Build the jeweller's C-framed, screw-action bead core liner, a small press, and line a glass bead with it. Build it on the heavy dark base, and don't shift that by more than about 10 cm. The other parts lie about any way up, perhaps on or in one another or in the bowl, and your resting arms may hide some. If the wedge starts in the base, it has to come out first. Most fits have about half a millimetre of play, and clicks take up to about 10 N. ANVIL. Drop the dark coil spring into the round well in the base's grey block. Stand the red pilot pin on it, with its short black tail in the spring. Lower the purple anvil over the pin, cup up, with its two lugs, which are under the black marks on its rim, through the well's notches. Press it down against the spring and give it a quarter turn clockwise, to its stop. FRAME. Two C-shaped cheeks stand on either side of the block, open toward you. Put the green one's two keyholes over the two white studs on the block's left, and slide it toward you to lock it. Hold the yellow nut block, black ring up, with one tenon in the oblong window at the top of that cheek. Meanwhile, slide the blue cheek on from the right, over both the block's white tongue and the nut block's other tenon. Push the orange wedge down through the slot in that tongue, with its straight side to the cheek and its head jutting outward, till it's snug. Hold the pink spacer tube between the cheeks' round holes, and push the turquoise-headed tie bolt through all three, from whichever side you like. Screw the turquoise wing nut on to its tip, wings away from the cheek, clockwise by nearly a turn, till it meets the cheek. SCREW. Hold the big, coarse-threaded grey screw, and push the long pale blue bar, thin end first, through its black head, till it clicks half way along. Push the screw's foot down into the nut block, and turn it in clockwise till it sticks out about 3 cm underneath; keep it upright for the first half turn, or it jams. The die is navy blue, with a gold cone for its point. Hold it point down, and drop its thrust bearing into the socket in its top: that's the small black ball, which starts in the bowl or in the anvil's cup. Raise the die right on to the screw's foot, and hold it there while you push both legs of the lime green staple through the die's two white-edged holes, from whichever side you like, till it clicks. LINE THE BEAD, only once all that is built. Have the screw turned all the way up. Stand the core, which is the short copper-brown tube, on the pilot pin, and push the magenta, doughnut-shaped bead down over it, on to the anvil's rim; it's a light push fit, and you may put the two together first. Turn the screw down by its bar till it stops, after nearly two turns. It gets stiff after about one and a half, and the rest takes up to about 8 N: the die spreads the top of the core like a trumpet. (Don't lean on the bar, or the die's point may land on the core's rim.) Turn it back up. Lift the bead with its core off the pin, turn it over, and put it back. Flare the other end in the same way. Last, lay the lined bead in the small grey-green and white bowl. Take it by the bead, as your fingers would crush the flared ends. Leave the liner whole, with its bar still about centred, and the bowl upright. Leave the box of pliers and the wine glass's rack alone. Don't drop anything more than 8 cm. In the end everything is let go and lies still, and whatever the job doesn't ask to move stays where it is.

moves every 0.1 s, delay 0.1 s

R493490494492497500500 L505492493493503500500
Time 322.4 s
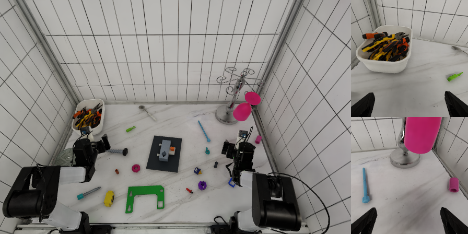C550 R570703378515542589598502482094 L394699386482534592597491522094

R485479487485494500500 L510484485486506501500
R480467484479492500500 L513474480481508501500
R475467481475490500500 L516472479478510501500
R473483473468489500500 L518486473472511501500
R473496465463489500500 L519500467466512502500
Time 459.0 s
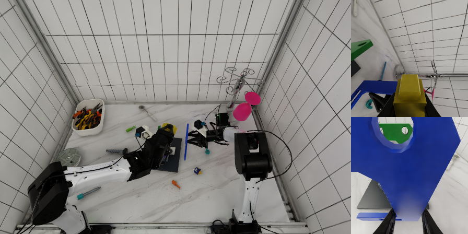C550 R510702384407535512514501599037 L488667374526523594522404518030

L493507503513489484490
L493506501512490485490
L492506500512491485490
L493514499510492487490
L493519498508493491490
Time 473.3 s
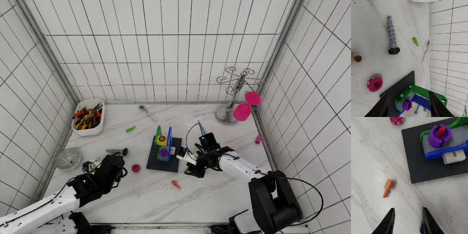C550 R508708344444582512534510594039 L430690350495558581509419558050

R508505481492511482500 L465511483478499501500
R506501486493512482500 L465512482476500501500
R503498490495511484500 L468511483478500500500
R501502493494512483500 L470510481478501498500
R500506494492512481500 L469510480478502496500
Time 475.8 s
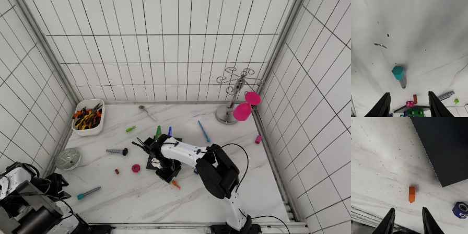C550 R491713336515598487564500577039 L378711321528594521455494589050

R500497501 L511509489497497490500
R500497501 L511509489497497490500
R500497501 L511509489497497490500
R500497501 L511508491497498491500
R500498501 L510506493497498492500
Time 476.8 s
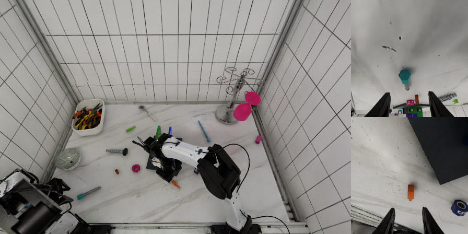C550 R491712336514598488565500576039 L380714318533592522451497587050

L507500495497500495500
L506499496498500497500
L504499497
L502499499
hold
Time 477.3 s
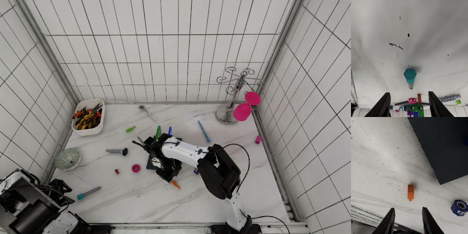C550 R491712336514598488565500576039 L382714317538591520451501587050

hold
hold
hold
R501508499
R503516498
R504521498
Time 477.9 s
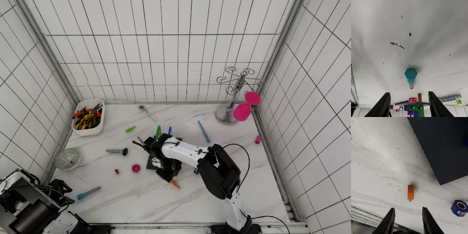C550 R492713336514598488565500576039 L382714317538590519451502587050

R504520499
R501517500
R500513501
R500512500500500500500
R500512500
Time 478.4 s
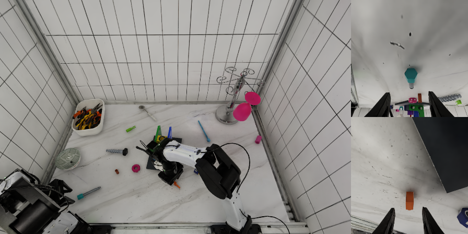C550 R493718335514598488565500576039 L382714317538590519451502587050

R502514499
R503515498
R504516498
R503514498
R502511498
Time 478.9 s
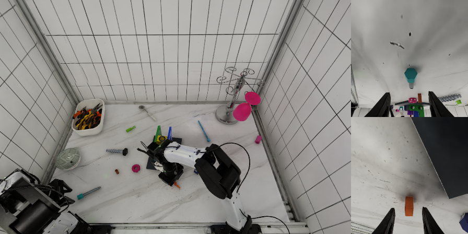C550 R493720335513598489565500576039 L382714317538591519451502587050

R501509499
R502509498
R502508498
R503508498
R503508498
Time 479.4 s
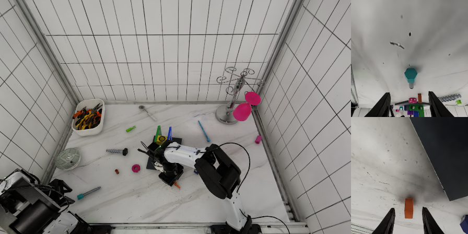C550 R493721335513599489565500576039 L382714317538591519451502587050

R503507498
R502504498
hold
hold
hold
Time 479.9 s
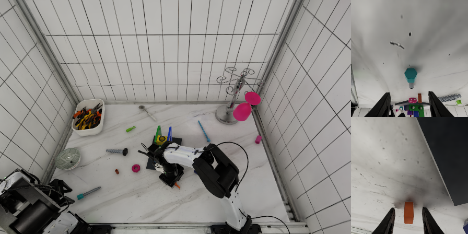C550 R494723335515598488565500576039 L382714317538591519451502587050

R500500500500500500460
R500500500500501500460
R500500500500500500484
R499500500500500500489
R499500500500500500489
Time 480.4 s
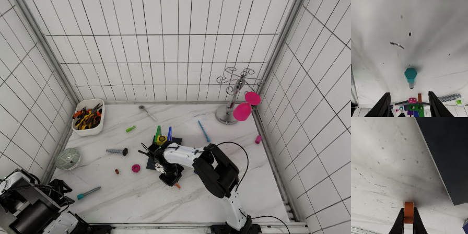C550 R494723335515598488565500576011 L382714317538591519451502587050

R499500500500500500489
R499480500
R500460500
R499461500
R499469500
R502479497
R502484498
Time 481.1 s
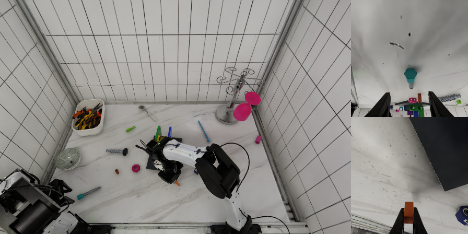C550 R494717335516598487565500576011 L382714317538591520451502587050

R500485499
R499485500
R498487501
R497490502
R498495501
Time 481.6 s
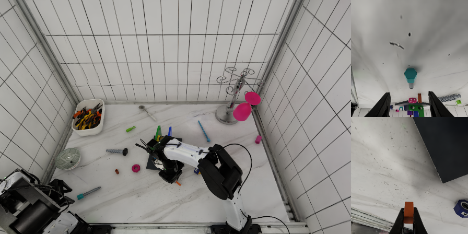C550 R494714335515598487565500576011 L382714317538591520451502587050

hold
hold
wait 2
R499500503503498507490
R498499505507496514490
R498498507509494520490
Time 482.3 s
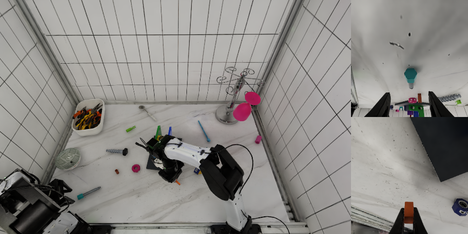C550 R494713335513599489565500576011 L382714317538591520451502587050

R495498511511493524490
R490500514511492526490
R487501514512491527490
R485500515512491527490
R484498515513490528490
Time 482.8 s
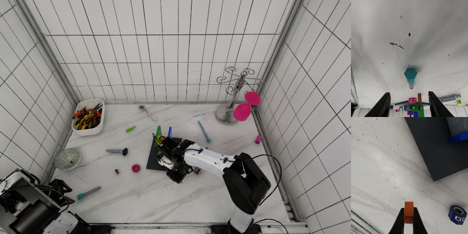C550 R497711336488599501559507581011 L382714317538591520451502587050

R483497516513490528490
R483496516513490529490
R482494516514489529490
R483492516514489529490
R482490517515489530490
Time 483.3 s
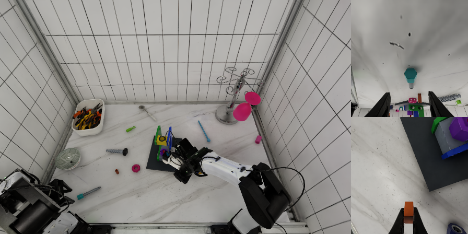C550 R497712339459591510550512586011 L382714317538591520451502587050

R482488518515488530490
R483487519516488530490
R483485520517488530490
R484484521517488531490
R485483522517487531490
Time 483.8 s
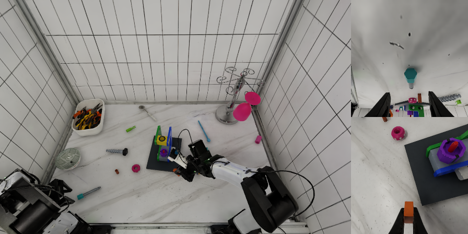C550 R496711345433573517539514591011 L382714317538591520451502587050

R486486526517487530490
R487487528517487529490
R489486534517487528490
R491485538516488526490
R491482537516489523490
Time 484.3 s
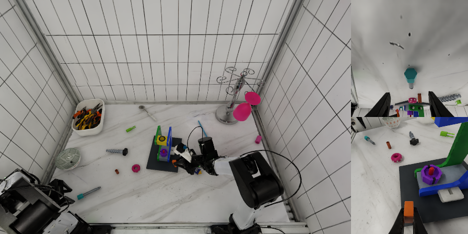C550 R494711356414547518527513595011 L382714317538591520451502587050

R491480534516490520490
R493482527513491516490
R495488521510493513490
R497492517507494511490
R498495512505495509490
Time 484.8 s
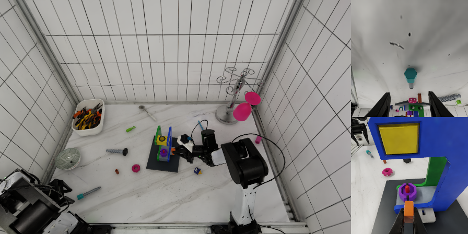C550 R492707370405528517519505598011 L382714317538591520451502587050

R499497510504496507490
R499498509504496506490
R499499508503496506490
R500501508503497506490
R500502508502497505490
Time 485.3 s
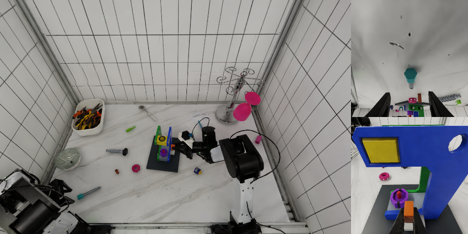C550 R492706374404522515516502599011 L382714317538591520451502587050

R501502505502498504490
R500502503502498504490
R501503500502498503490
R501504500501498502490
R501504499
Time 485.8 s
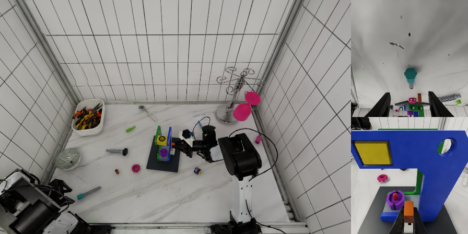C550 R492705376403519515515502599011 L382714317538591520451502587050

R501504500
R501504500
R500502500
hold
hold
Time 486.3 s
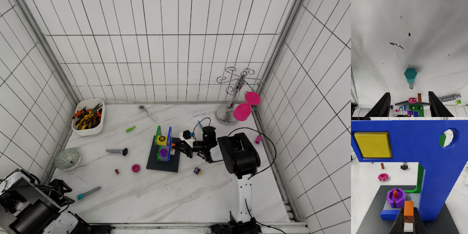C550 R492707376402518513514502599011 L382714317538591520451502587050

hold
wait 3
R499505500
R498513502499499498490
R497516502
R498513501
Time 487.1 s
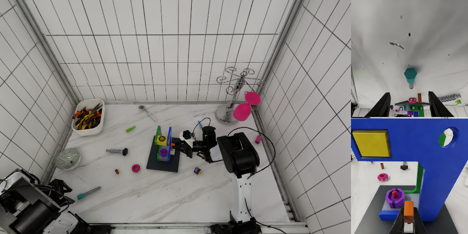C550 R492708377402518513513501599011 L382714317538591520451502587050

R499508498
R499504498
R499503498
R499503498
R499503498
